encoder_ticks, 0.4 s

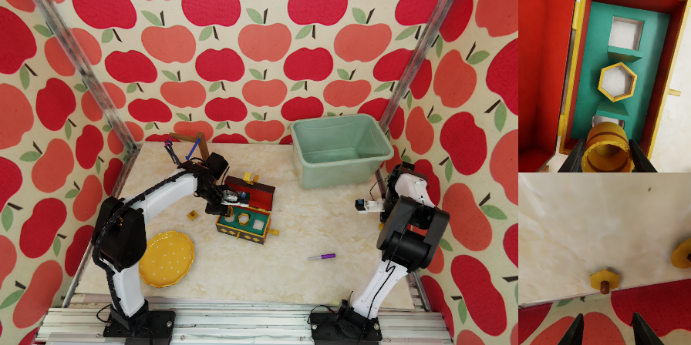R joints -28 114 86 -58 11 -103, 326 -510 67, -5 -20 -98, 96 -26 1, 46. L joints -29 113 91 -57 16 66, 343 63 101, 1 -32 -95, -99 10 -5, 39. Camera -87 -64 885, 61 2 -79, 1 -100 -1
1733,3350,3022,1385,2174,874,46,1722,3339,3086,1396,2229,2797,39

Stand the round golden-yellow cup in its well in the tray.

1733,3350,3022,1385,2174,874,45,1719,3367,3090,1402,2230,2800,0
